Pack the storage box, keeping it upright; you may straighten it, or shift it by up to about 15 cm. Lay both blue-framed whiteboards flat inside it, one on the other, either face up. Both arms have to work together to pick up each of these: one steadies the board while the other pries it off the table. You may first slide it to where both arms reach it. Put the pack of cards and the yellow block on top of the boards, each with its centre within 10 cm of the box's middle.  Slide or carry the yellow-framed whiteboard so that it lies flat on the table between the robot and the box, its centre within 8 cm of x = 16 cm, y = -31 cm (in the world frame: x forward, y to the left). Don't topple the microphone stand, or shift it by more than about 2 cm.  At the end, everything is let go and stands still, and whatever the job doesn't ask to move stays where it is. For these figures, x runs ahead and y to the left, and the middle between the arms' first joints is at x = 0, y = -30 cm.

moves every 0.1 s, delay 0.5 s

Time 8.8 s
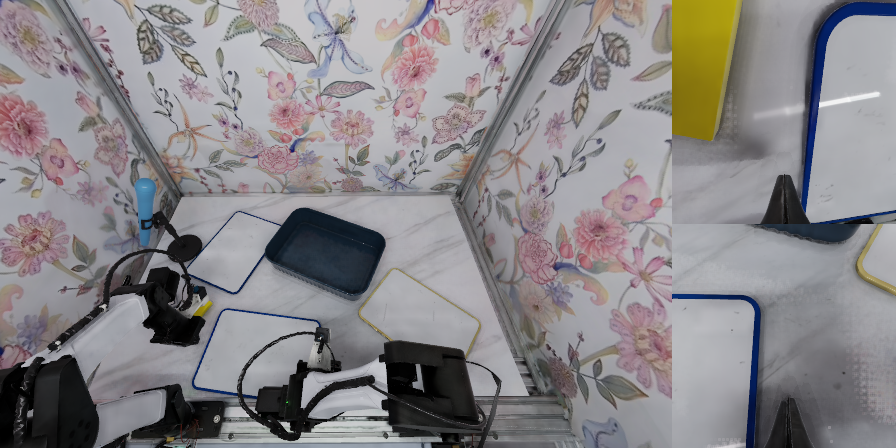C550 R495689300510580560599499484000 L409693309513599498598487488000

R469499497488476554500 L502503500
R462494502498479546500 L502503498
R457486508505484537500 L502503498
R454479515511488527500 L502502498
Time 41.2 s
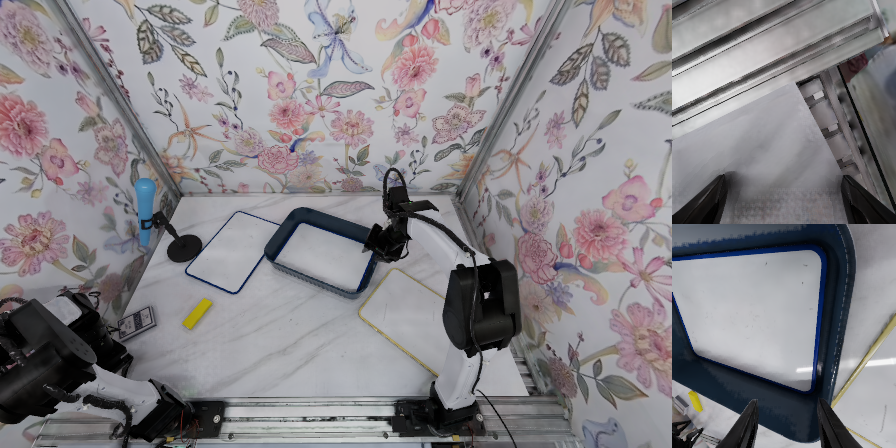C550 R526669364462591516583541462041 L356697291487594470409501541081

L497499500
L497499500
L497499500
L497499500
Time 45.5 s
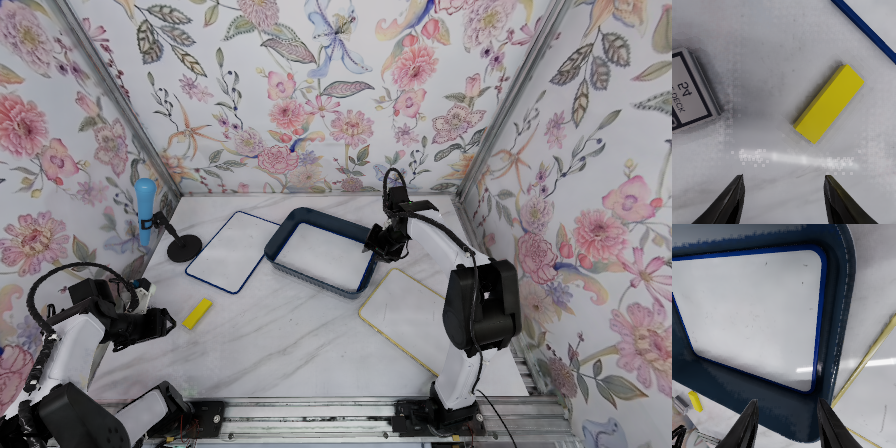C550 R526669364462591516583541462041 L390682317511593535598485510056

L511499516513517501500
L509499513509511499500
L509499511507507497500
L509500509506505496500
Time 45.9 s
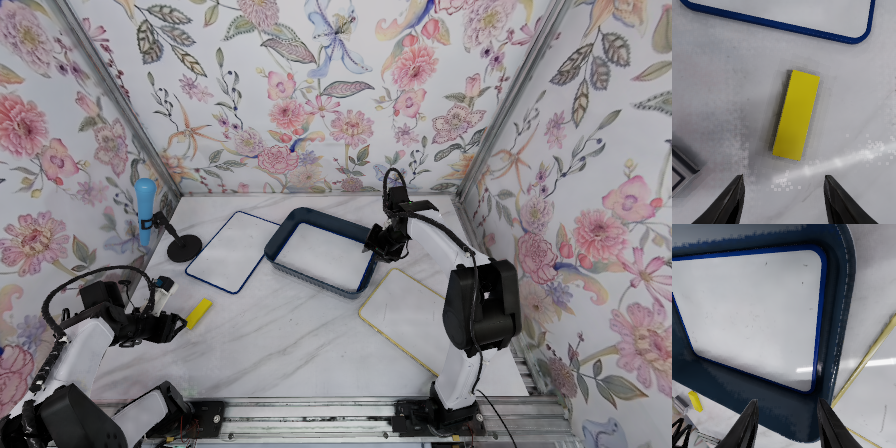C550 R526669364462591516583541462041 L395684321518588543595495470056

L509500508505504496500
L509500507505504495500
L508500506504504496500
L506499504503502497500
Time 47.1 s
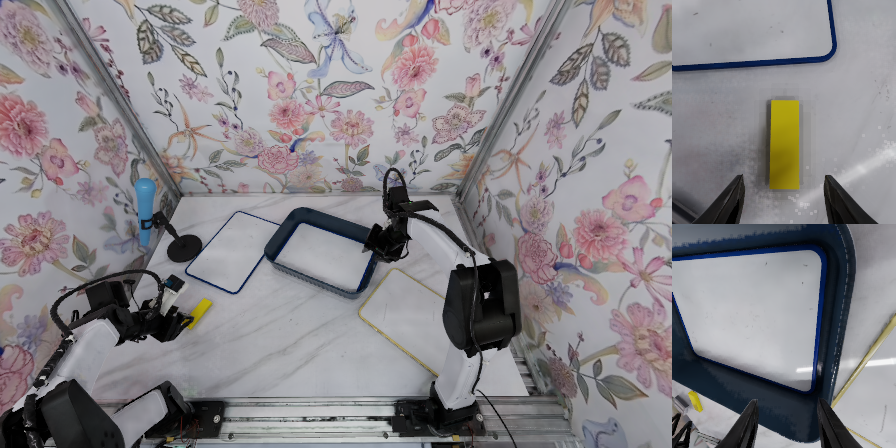C550 R526669364462591516583541462041 L398684325524583550590500456056

L503521512
L501522514
L498521515501497502500
L495516514502497503500
L494513513502497503500
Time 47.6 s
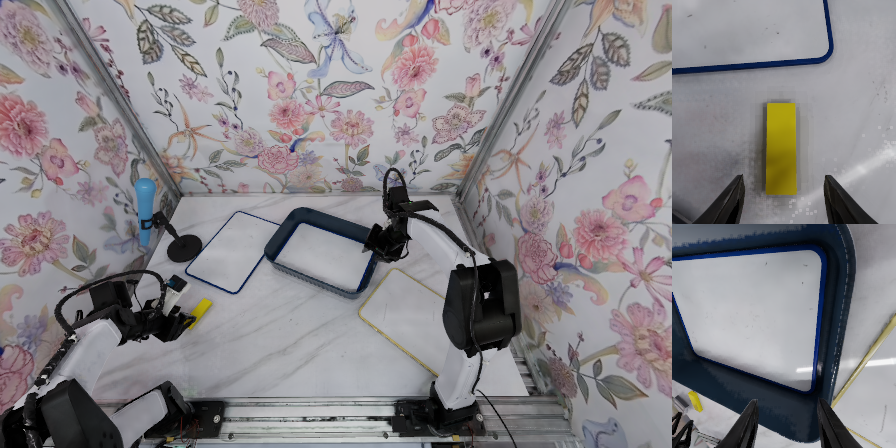C550 R526669364462591516583541462041 L400686326526583550589500454056

L493507510502497503500
L493504507501497503500
L493502504500497503500
L494502502499497503500
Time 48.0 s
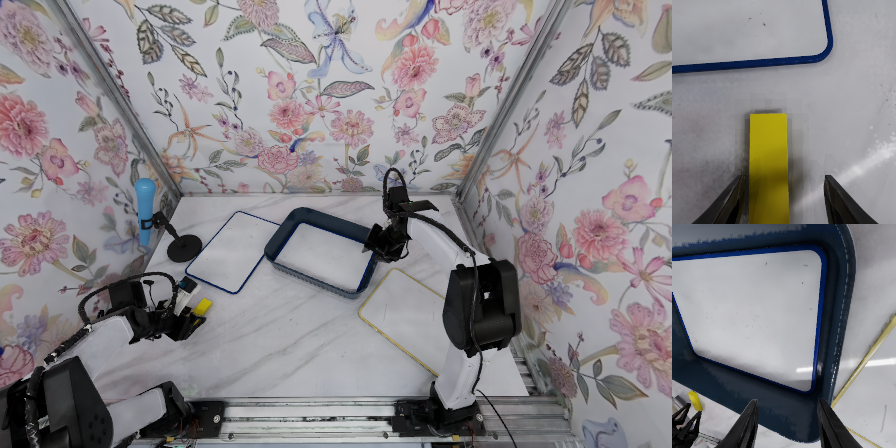C550 R526669364462591516583541462041 L403694329528583548588497453056

L494503501499498503500
L494503500498498502500
L495502500
L496501500
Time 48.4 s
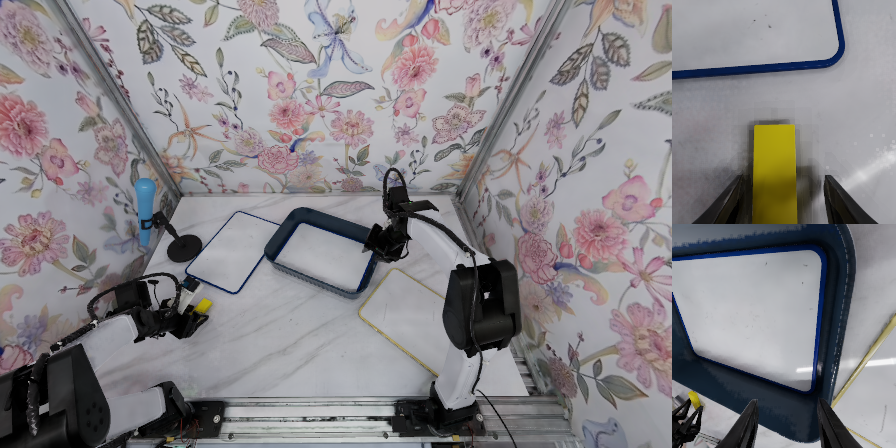C550 R526669364462591516583541462041 L403695331527582551589499454056

L497499501
L498498501
L499498501
L499498501
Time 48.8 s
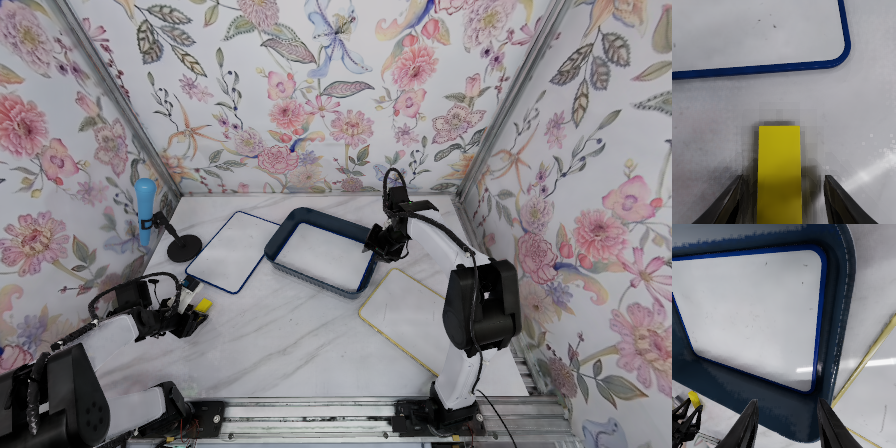C550 R526669364462591516583541462041 L402696331526583550589499455056

L500498501
L500498501
L500498501
hold
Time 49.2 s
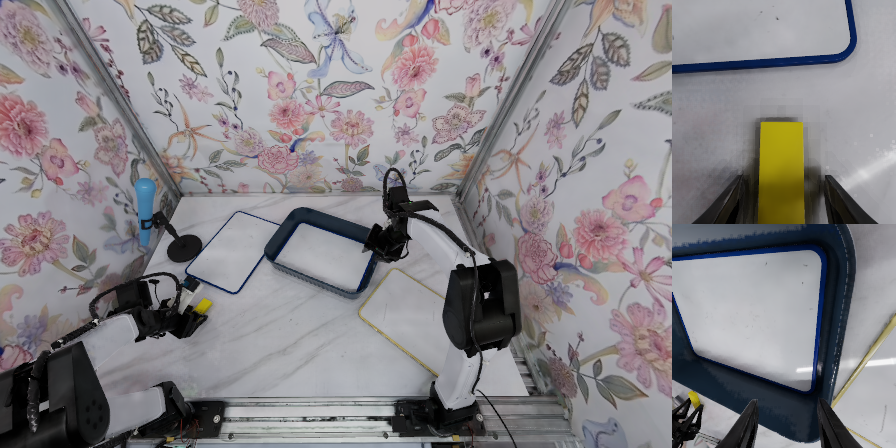C550 R526669364462591516583541462041 L402696331525583549589500455056

hold
hold
L500500501501500500460
L500500501501500500460
L500500501501500500464
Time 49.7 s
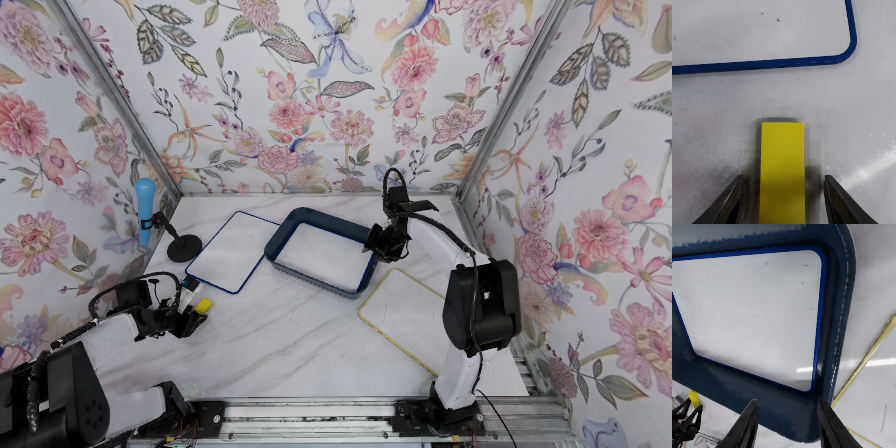C550 R526669364462591516583541462041 L402696331525583549589500455056

L501500501501500500473
L501500501501500500473
L500500500501500500473
hold
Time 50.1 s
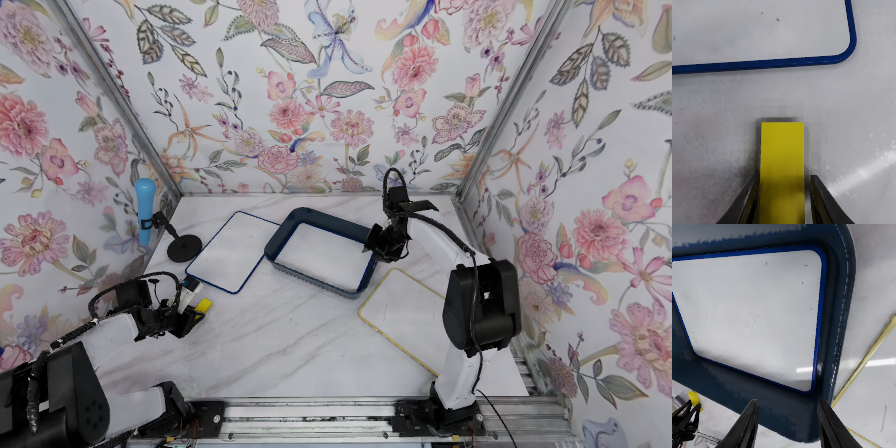C550 R526669364462591516583541462041 L402696331525583549589500455028

hold
hold
hold
L502501499
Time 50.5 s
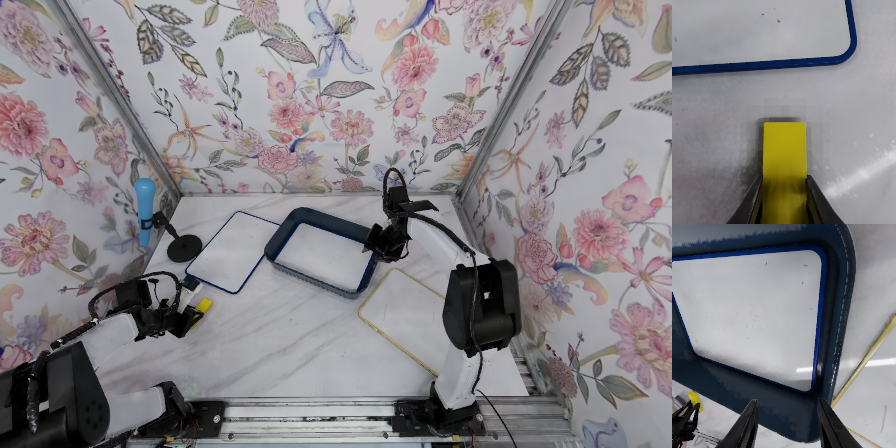C550 R526669364462591516583541462041 L401695331525583550589500455028

L502501499
hold
hold
L501493499
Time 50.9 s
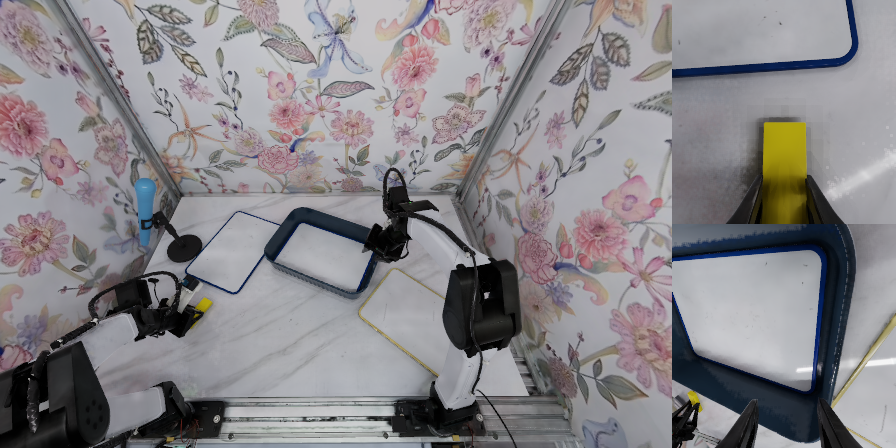C550 R526669364462591516583541462041 L401695331525583550589500455028

L501487499
L493475503499497500490
L485466508499494500490
L461469521499483500490
L441480527497474500490
L427492529495468499490
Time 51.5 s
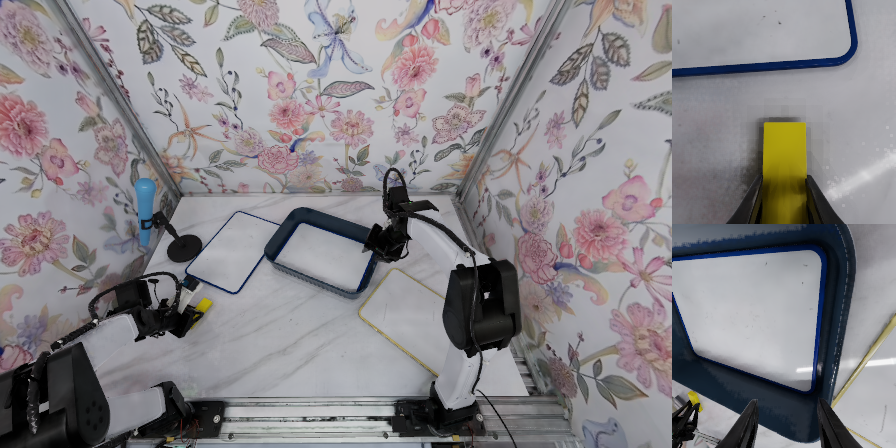C550 R526669364462591516583541462041 L402695331525583550589501455028

L421498530495465500490
L417496530498464501490
L414494531500464503490
L417498528501466503490
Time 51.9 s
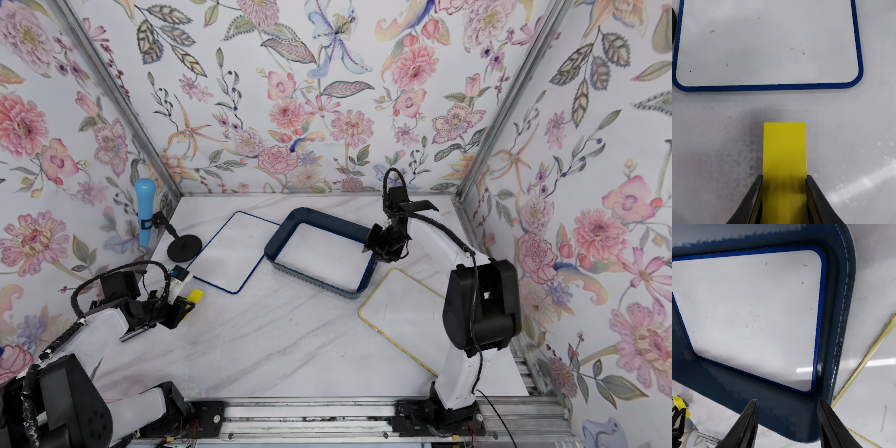C550 R526669364462591516583541462041 L393685337518582555594501467028

L423503524502468503490
L448516515501478503490
L468526509501486503490
L482525505500493503490
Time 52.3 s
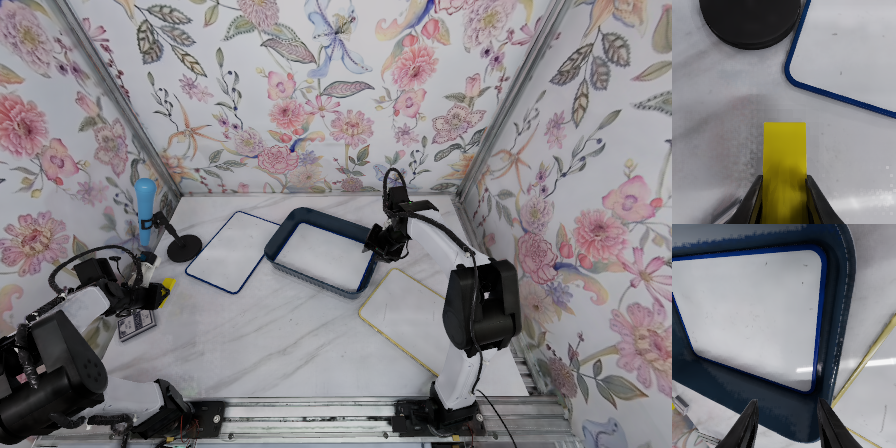C550 R526669364462591516583541462041 L369686345502584554600497501028

L488523503500495503490
L490515502500497503490
L491510502500497504490
L491506502499498503490
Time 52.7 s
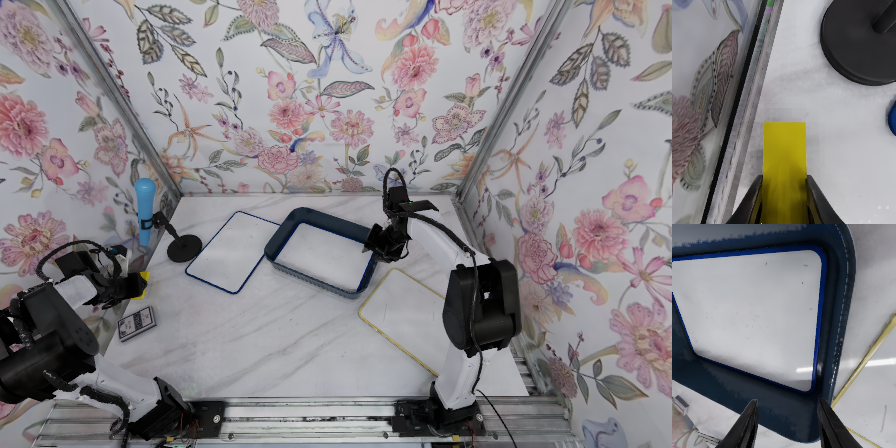C550 R526669364462591516583541462041 L353690350489584554597497524029

L492506501499498503490
L493507500498498502490
L493506500498498502490
L495505499498498502490
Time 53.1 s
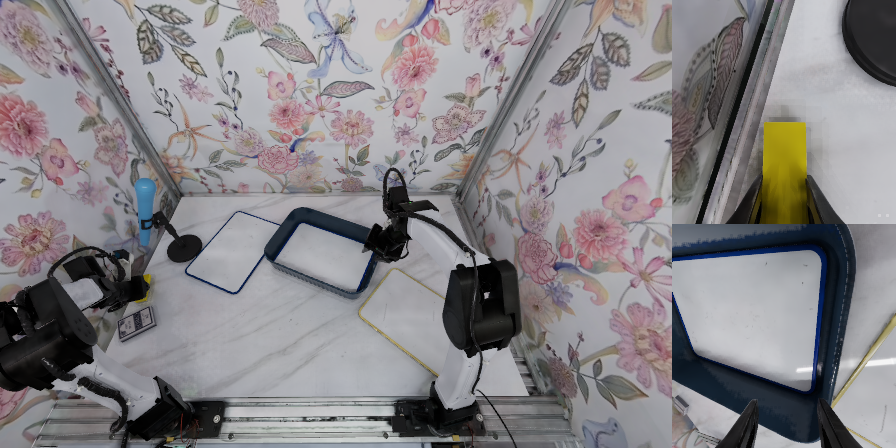C550 R526669364462591516583541462041 L352694351487583554596498526029

L496502500
L497501500
hold
hold
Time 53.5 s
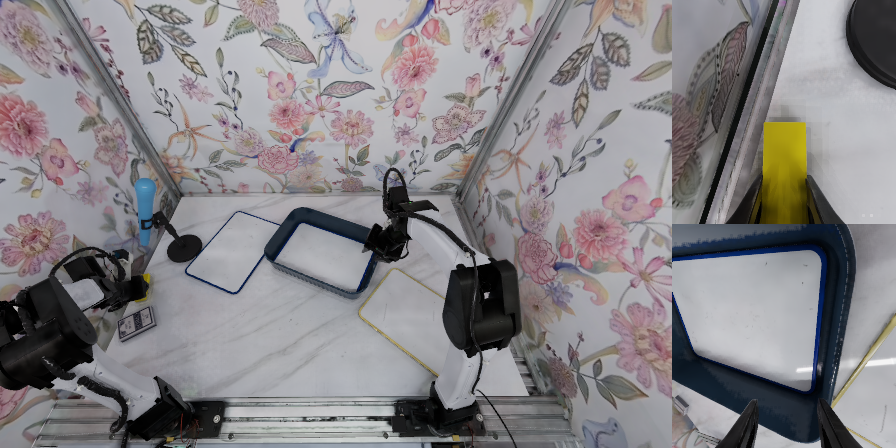C550 R526669364462591516583541462041 L351695351486583554596499527029

hold
L500501500500500499514
hold
hold
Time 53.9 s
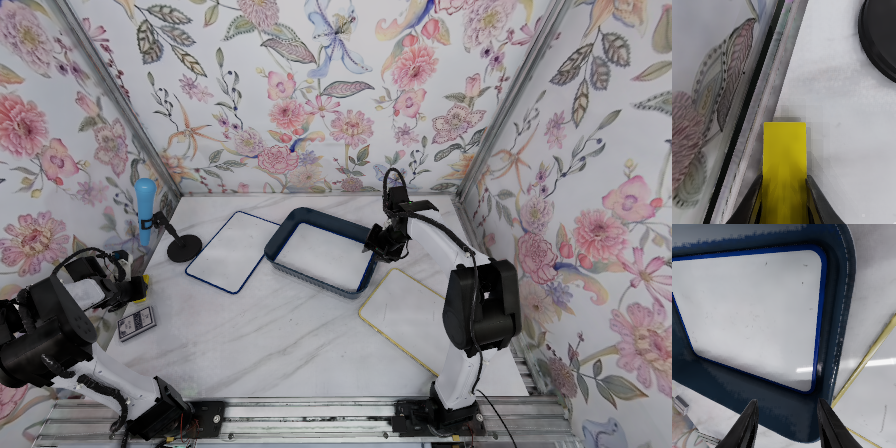C550 R526669364462591516583541462041 L350695351484583553596501528029

L501498501500500500489
L501498501500500500488
L500498500500500500493
hold
hold
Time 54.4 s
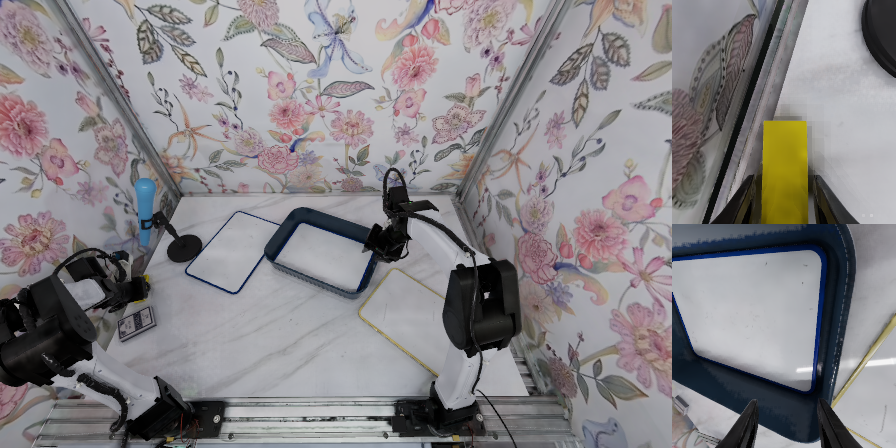C550 R526669364462591516583541462041 L350696351484583553596500528041

hold
L501498501500501500518
L500498501500501500518
L500499500501500500510
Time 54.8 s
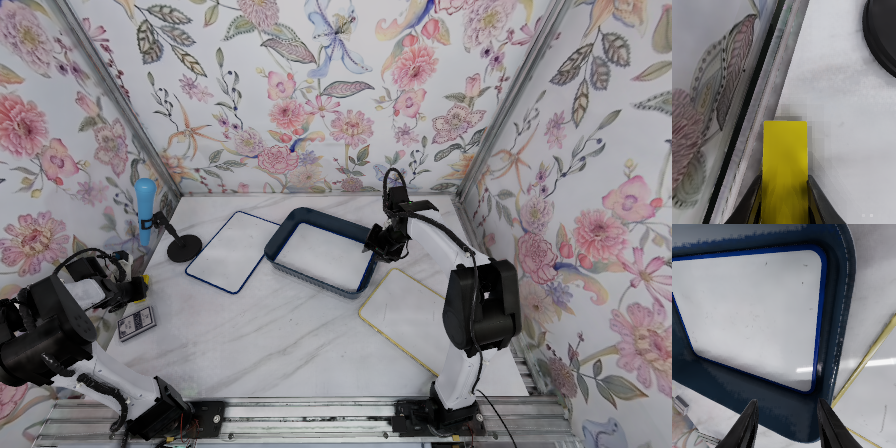C550 R526669364462591516583541462041 L350696351484583553596501529030

hold
hold
hold
L501491501
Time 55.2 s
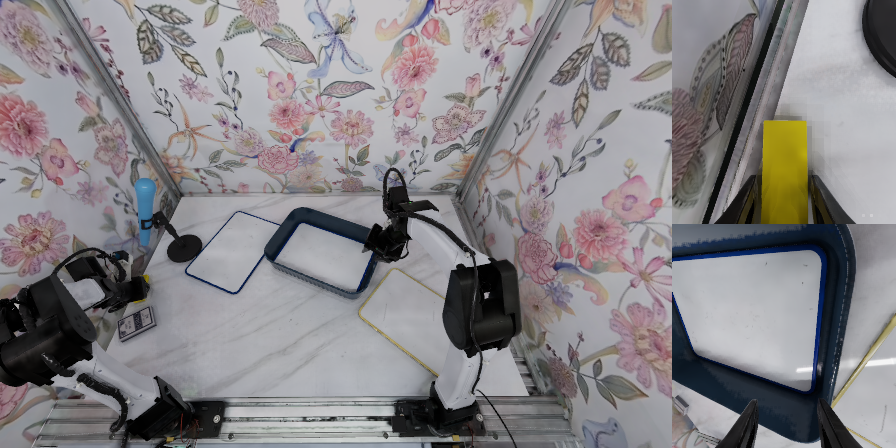C550 R526669364462591516583541462041 L350696351484584552596500529047

L501484501
L505469495500497498500
L508453491499494497500
L516457479497481491509
L524472466493470485509
L532493457489461479511
L535506452486456477507
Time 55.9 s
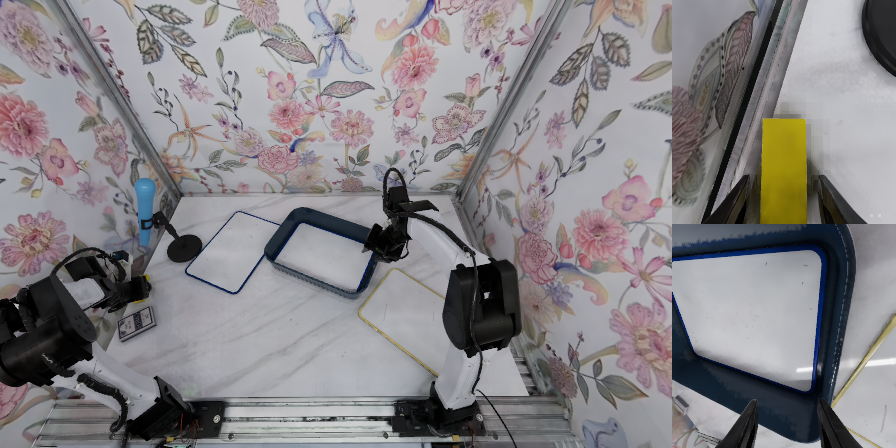C550 R526669364462591516583541462041 L351695350485585551596499529047

L532511451484452478511
L528509453484450481508
L523506456485448486511
L519504458486446489508
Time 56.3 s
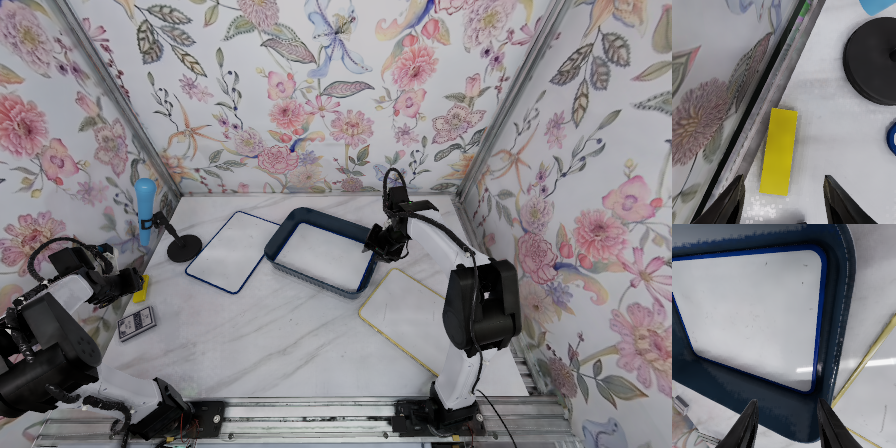C550 R526669364462591516583541462041 L354681345481586548587491549059

L514501463486445494512
L509499466487445497508
L503496473488445502507
L498498476488444505500
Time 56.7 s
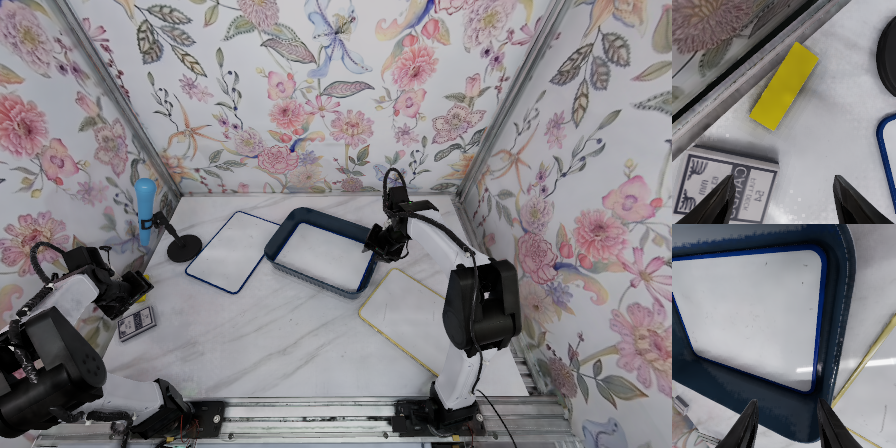C550 R526669364462591516583541462041 L364683335483594529555484582073

L494501480488448508500
L492502483488452509500
L491501486490463509500
L491500489491472509500
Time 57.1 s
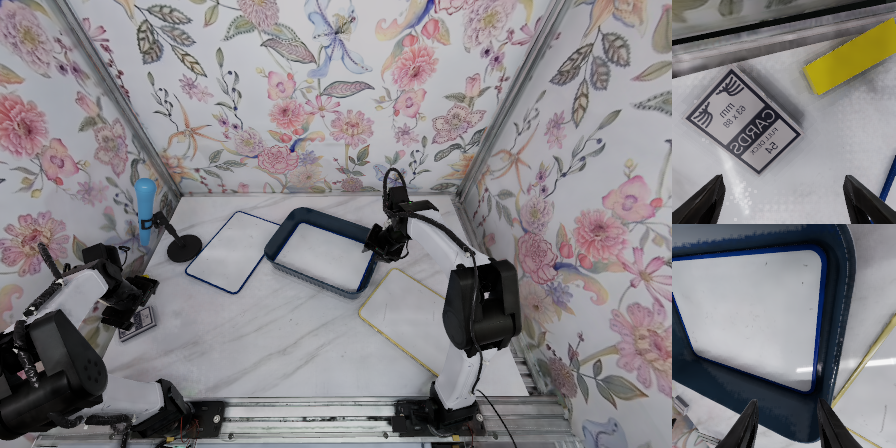C550 R526669364462591516583541462041 L368683328479597511509491599086

L494499487492483507500
L497498487493490505500
L499498487493495503500
L499498487493497502500
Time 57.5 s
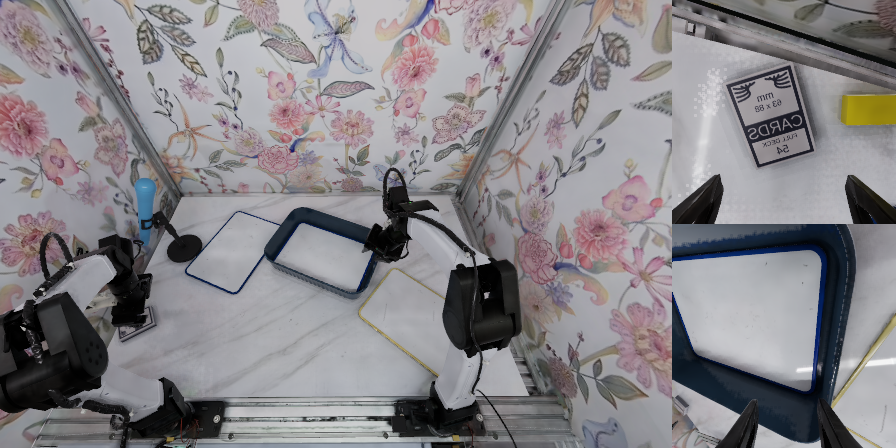C550 R526669364462591516583541462041 L366684328474596494464497593087

L499498488493499502500
L499498488493499502500
L500499490494500501500
L500500493495500501500
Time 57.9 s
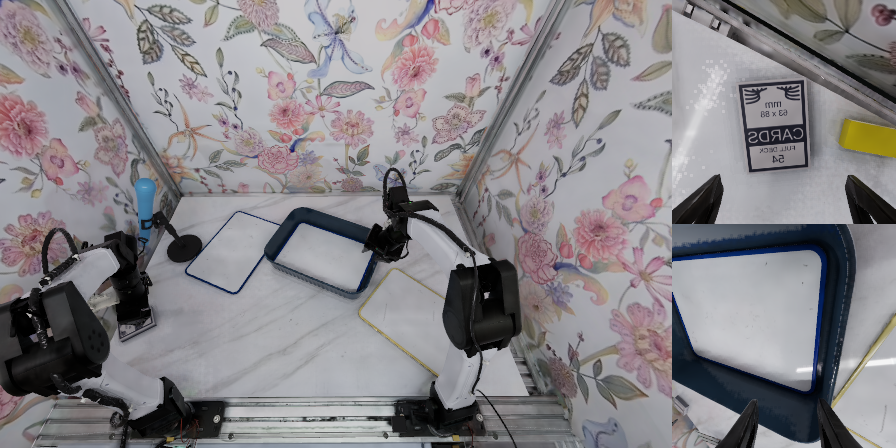C550 R526669364462591516583541462041 L365684327472595489452496588087

L500501496
L500500499
hold
hold
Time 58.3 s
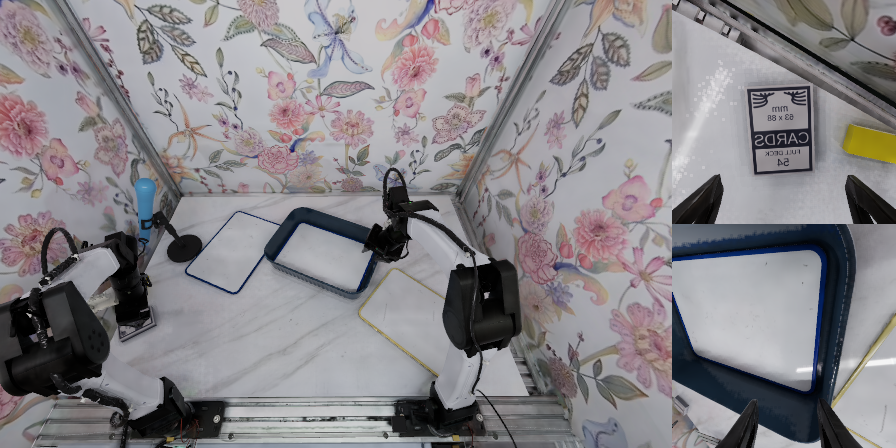C550 R526669364462591516583541462041 L364683325471594485451498587087

hold
hold
hold
L497506500501498500500
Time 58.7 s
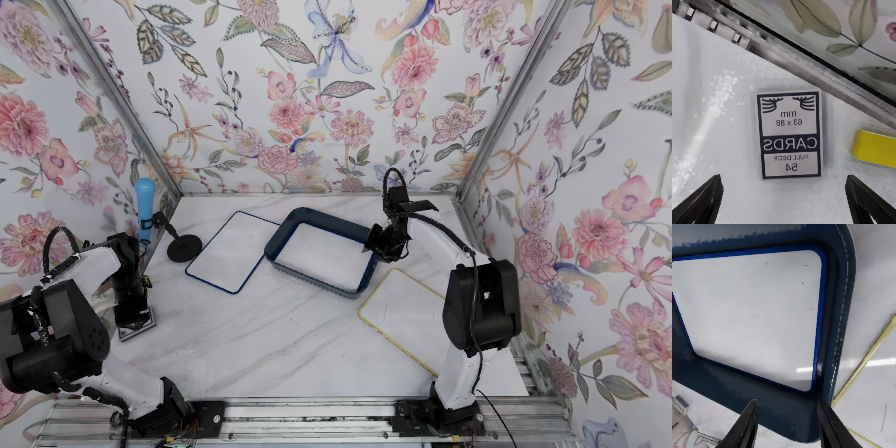C550 R526669364462591516583541462041 L364683324470594482451501587087

L492512498501496500500
L488521497501495500500
L486528496502494500500
L487531493501495499500
L490530495502497500500
L492524498
L494520499
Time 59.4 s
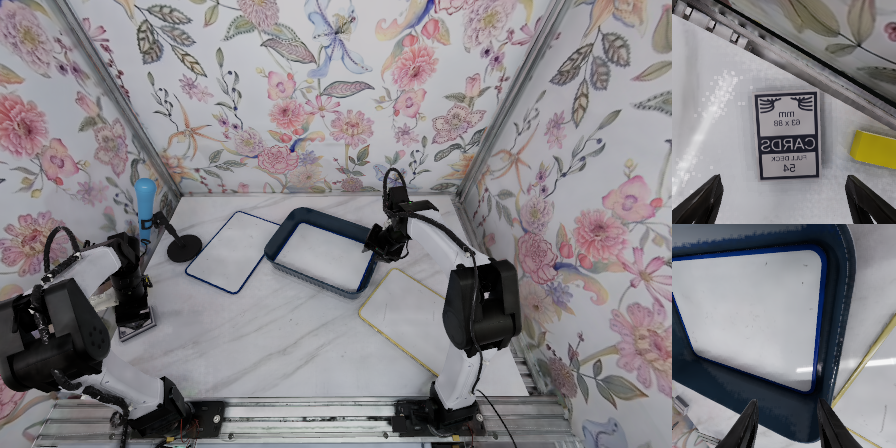C550 R526669364462591516583541462041 L363685325470594482450500586087

L495513499
L497510498
L499507497
L500506497
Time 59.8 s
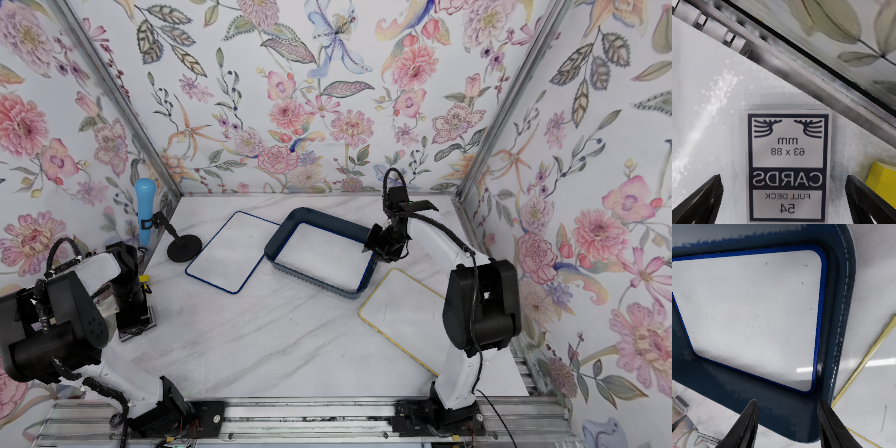C550 R526669364462591516583541462041 L360693322471594480446501584087

L500506496
L500506495
L500505496
L501503498
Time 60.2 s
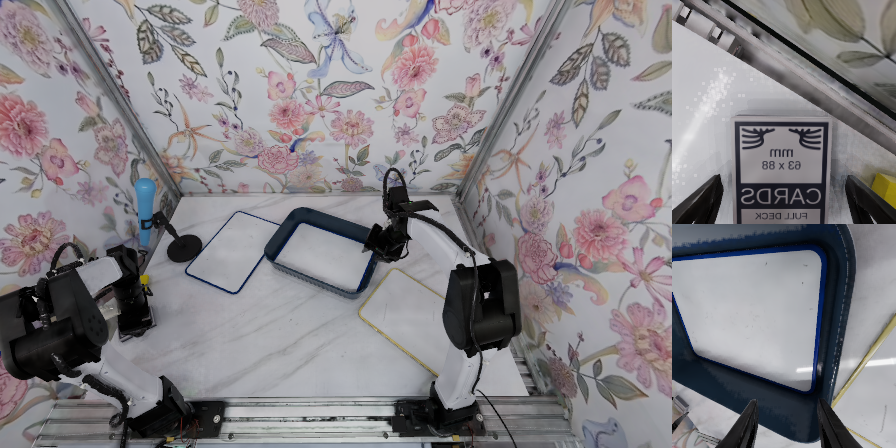C550 R526669364462591516583541462041 L359695323470594482445498584087

hold
hold
hold
hold
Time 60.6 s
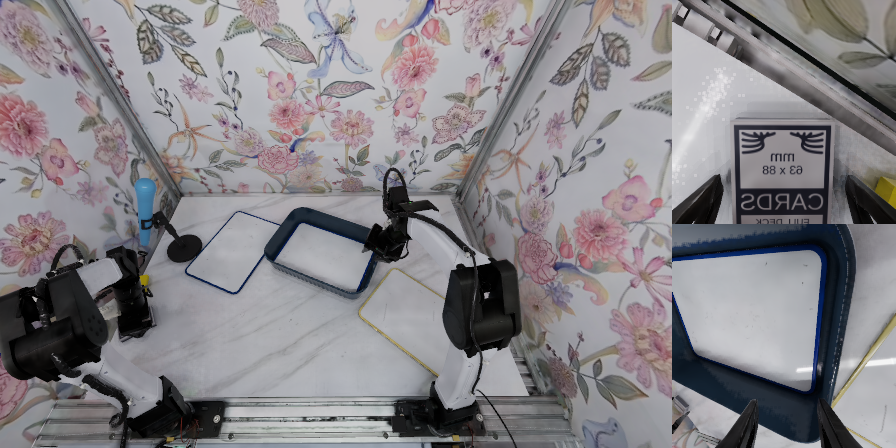C550 R526669364462591516583541462041 L359696322470594482445499584087

L501501500500500499460
L501501500500500499460
L500500500500500499460
L500500500499500499460
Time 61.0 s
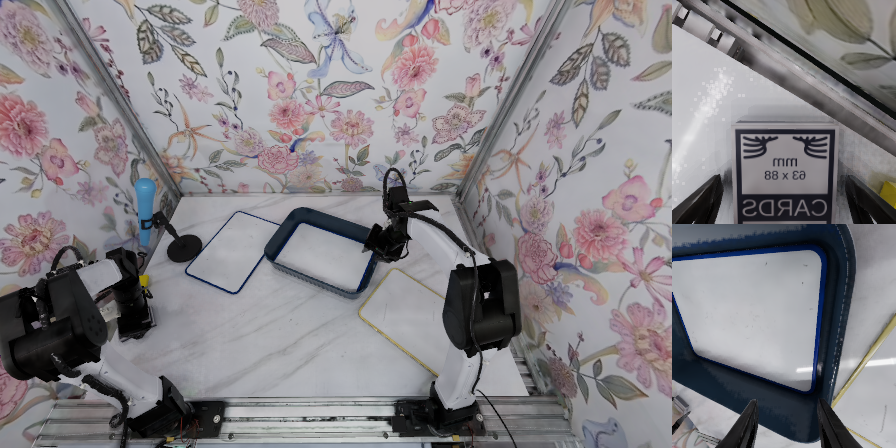C550 R526669364462591516583541462041 L359696322470594482446499584087

L500500500499500499460
L500500500499500499460
hold
hold
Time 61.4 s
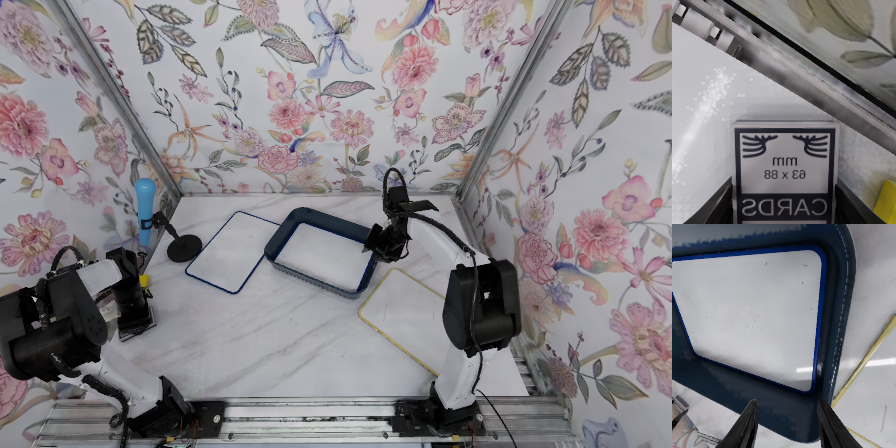C550 R526669364462591516583541462041 L359696322471594483446499584063

hold
hold
hold
hold
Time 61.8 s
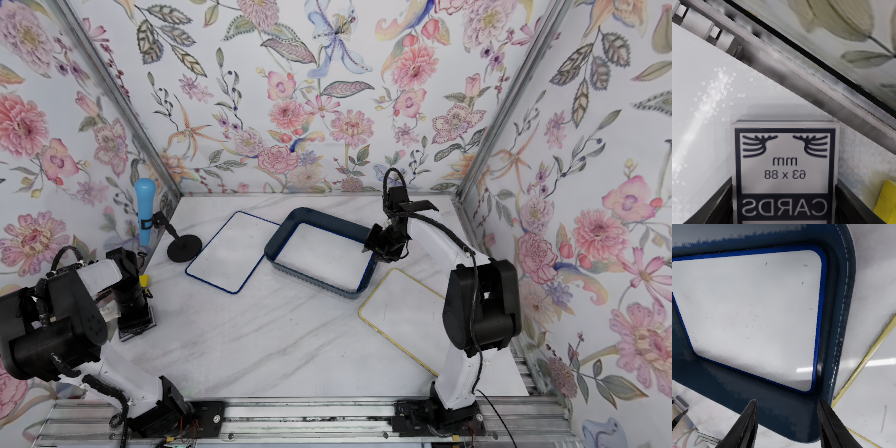C550 R526669364462591516583541462041 L359696322471594482446499584063

L500494500
L501487500
L504476491501498500490
L507465483501497502490
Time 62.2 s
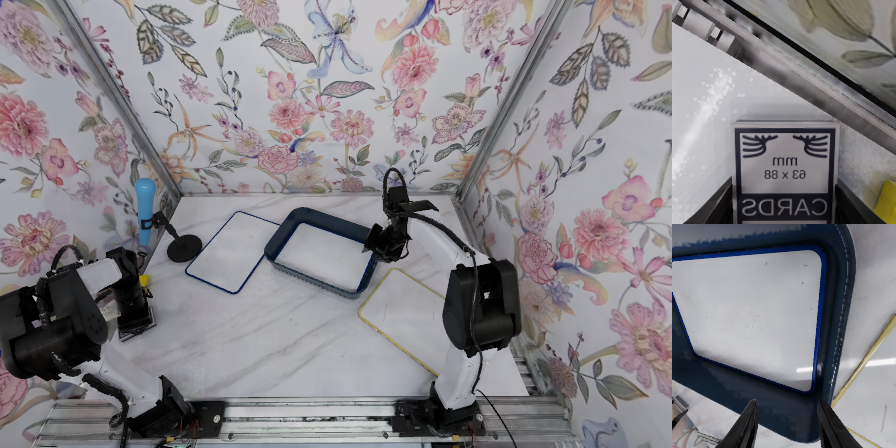C550 R526669364462591516583541462041 L359696322472594482446500584063

L511465459502489503490
L515469437502482504490
L514480418500472503490
L511486415499466502490
L494491442499464502490
L481495467499464503490
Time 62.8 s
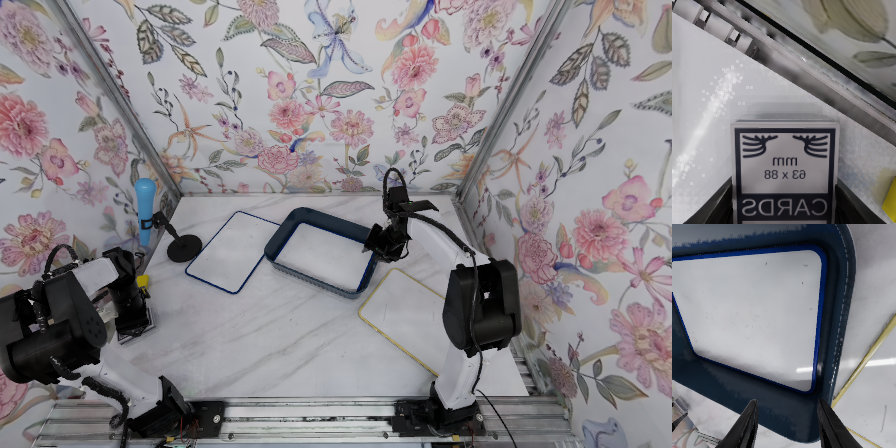C550 R526669364462591516583541462041 L361691319474595481444501583063

L482511489500476503490
L487522499501487505490
L494522502502494506490
L496519503502497506490
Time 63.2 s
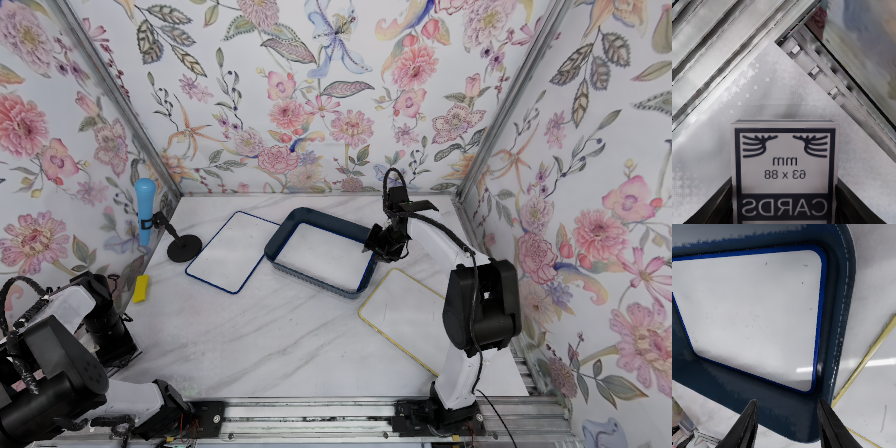C550 R526669364462591516583541462041 L364686293482595473420502560063

L494510504502498506490
L494505504502498506490
L495501503501499505490
L497500501501499504490
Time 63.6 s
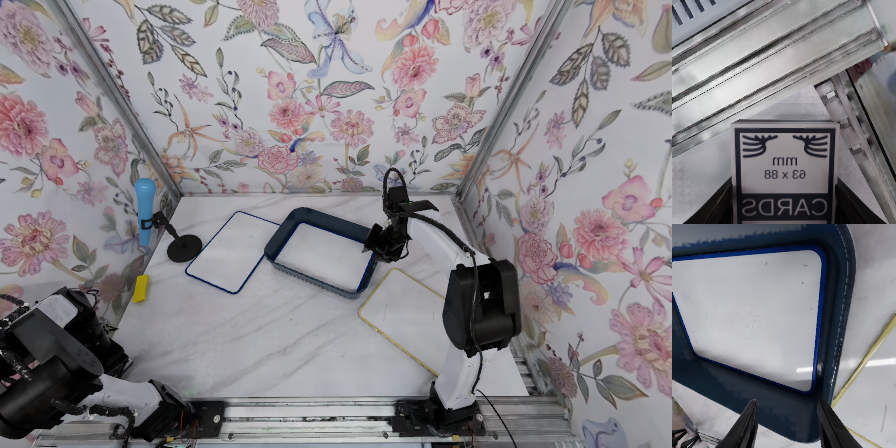C550 R526669364462591516583541462041 L361693289490594468410505544063

L498499500500499504490
L498499500500499504490
L498499501500499504490
L498499500500499504490
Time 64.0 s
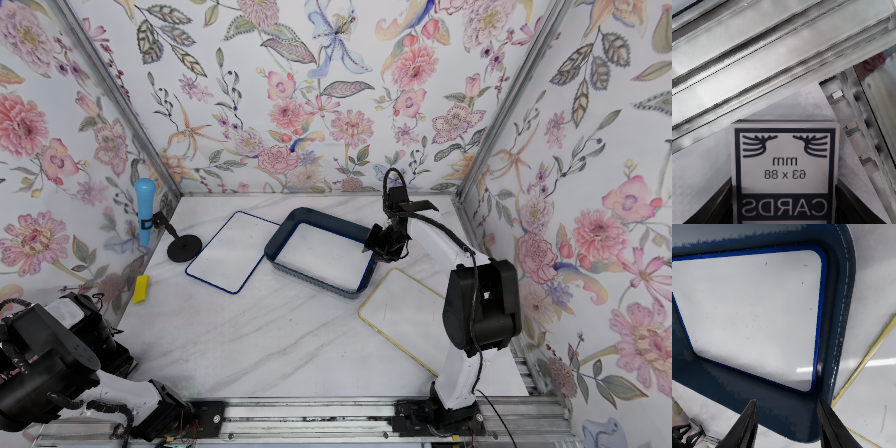C550 R526669364462591516583541462041 L360696290488594469410503543063

L498499499500499503490
L498499499
L498498499
L499498499
L499498499
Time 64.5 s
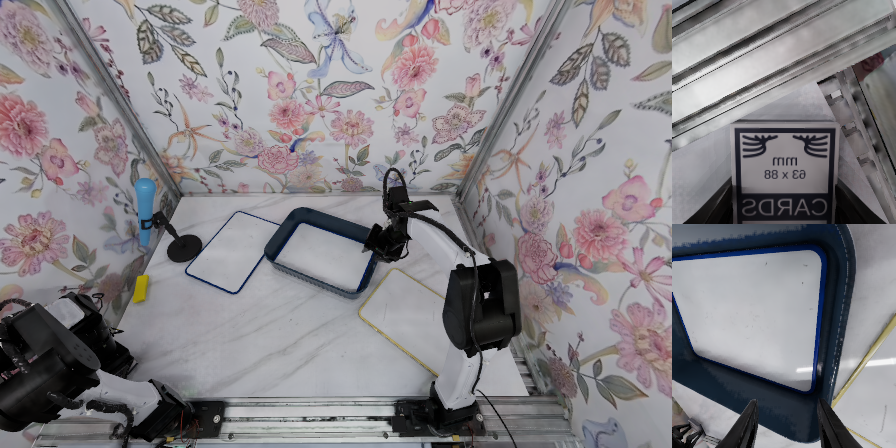C550 R526669364462591516583541462041 L360696290488594469409502542063

hold
hold
hold
hold
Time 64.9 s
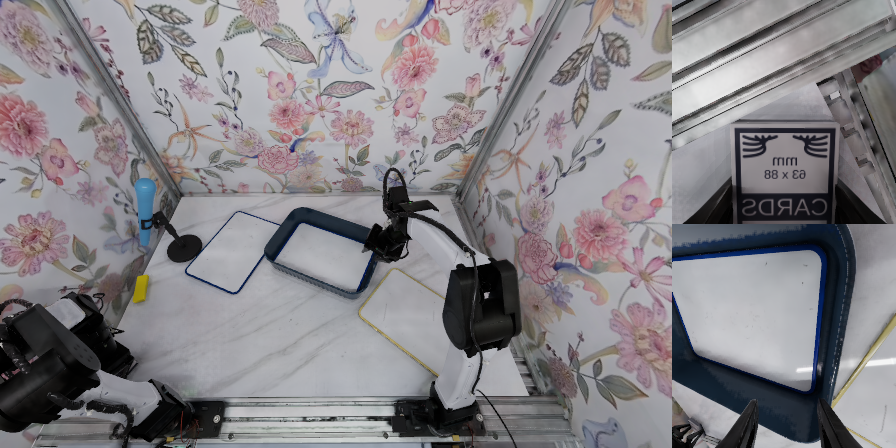C550 R526669364462591516583541462041 L359696290487594469409501542063

hold
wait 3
L500499500500500500520
L500499500500500500520
L501500500500500500518
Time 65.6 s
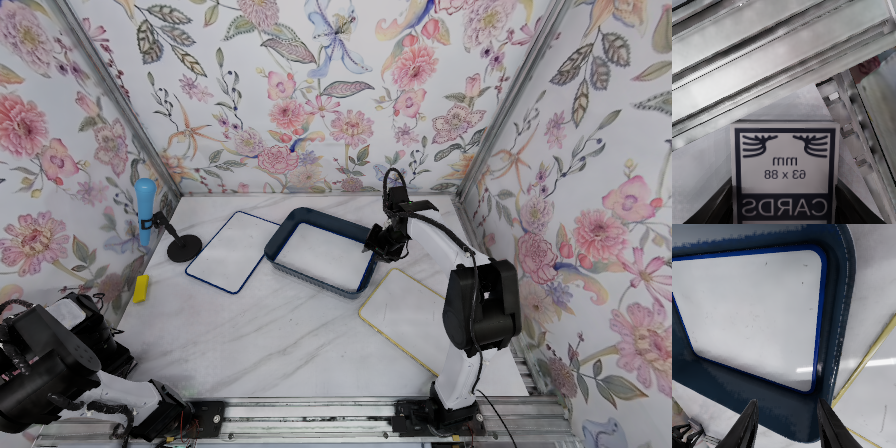C550 R526669364462591516583541462041 L359696290486594469409500542063

hold
hold
hold
L501493500
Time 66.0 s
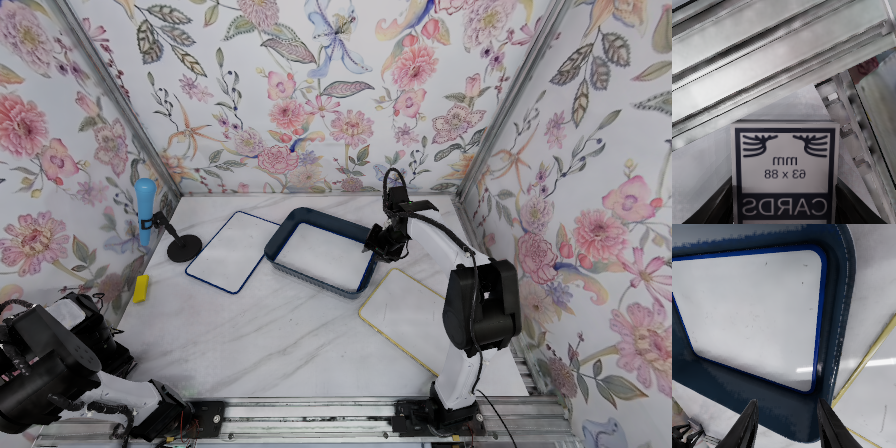C550 R526669364462591516583541462041 L359696290485594469409500542082

L501485500
L505471504501504499500
L507460508502507499500
L523469524504521497489
L538484536505534495489
L549498548505543493485
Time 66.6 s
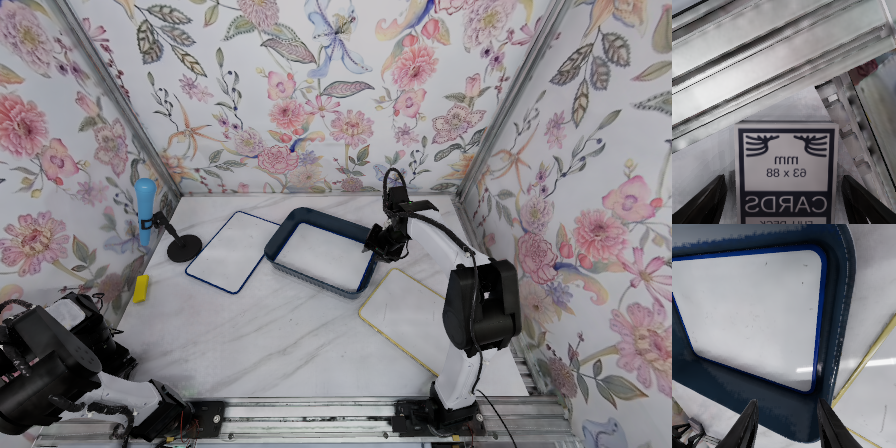C550 R526669364462591516583541462041 L360694289486594469409500542082

L550505551506545492490
L547506555506545493486
L544506560507545494491
L542505565508546496487
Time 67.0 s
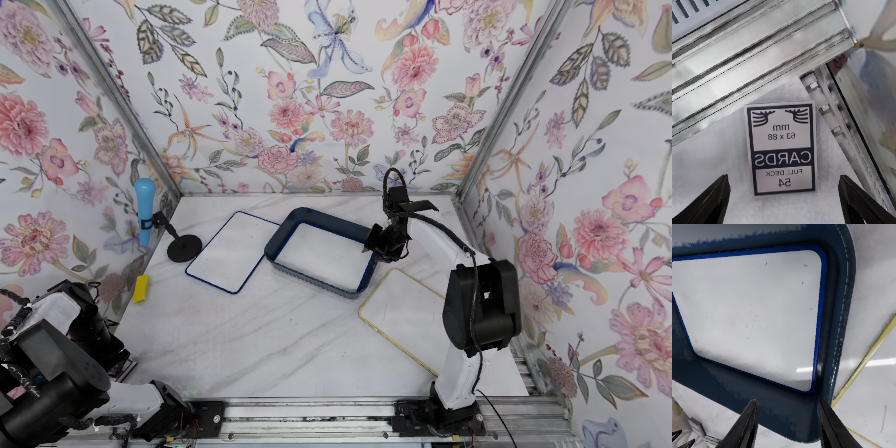C550 R526669364462591516583541462041 L363684296478595476418496557071

L541504570509546497491
L539502576510547498486
L538501580511548499490
L538500583512549500486
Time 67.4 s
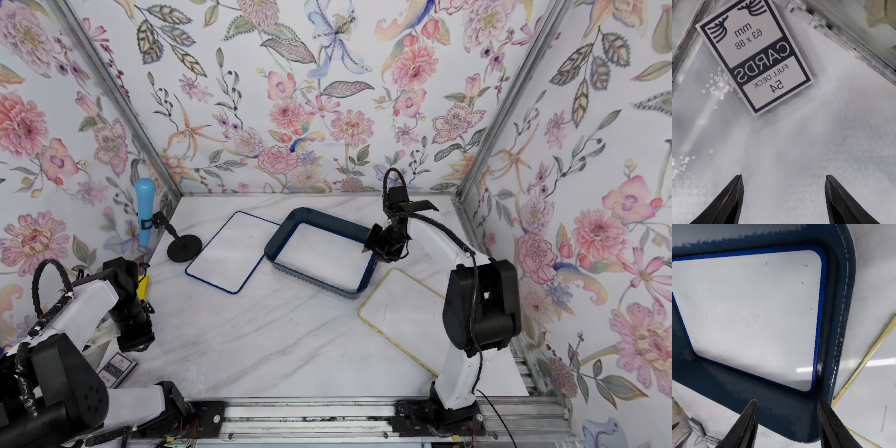C550 R526669364462591516583541462041 L379684312475596491454497589054

L539500584512549501491
L539499587512550502487
L540499588513551503491
L540499590514551504487
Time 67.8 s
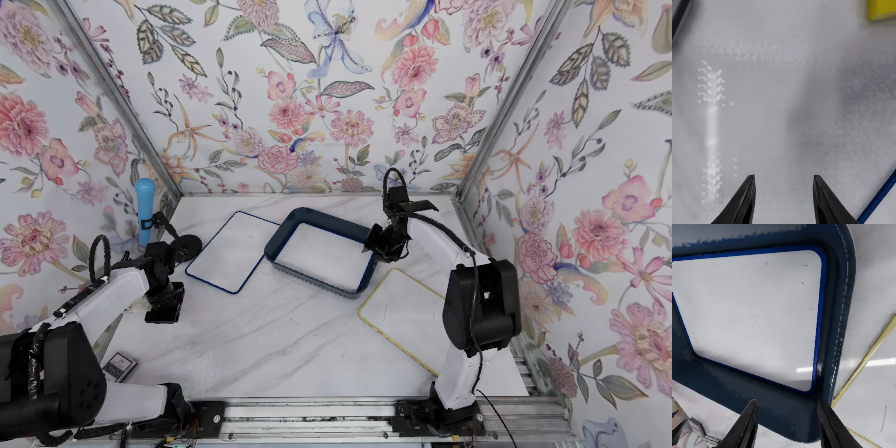C550 R526669364462591516583541462041 L391685330476597507500493600036

L541498590514552505491
L541497593515552506492
L541496594516552506500
L541497594517553507494
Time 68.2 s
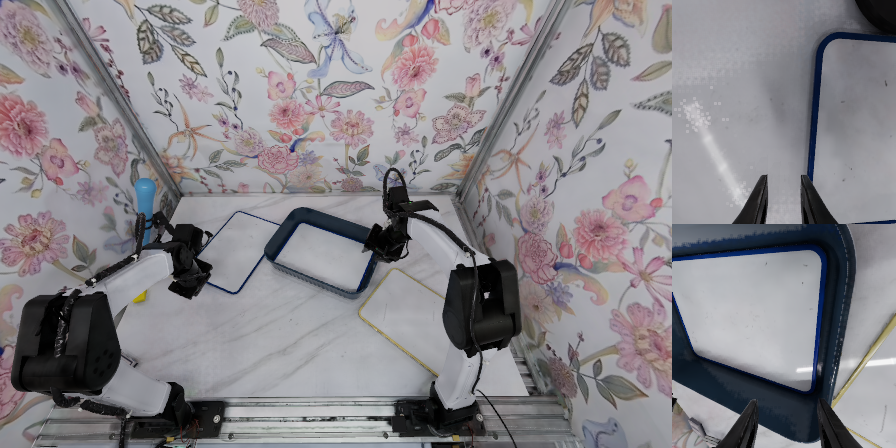C550 R526669364462591516583541462041 L402686353481596523546488588019

L542497594518553508500
L542497595519553509500
L543497595520553509500
L540496590520549508500
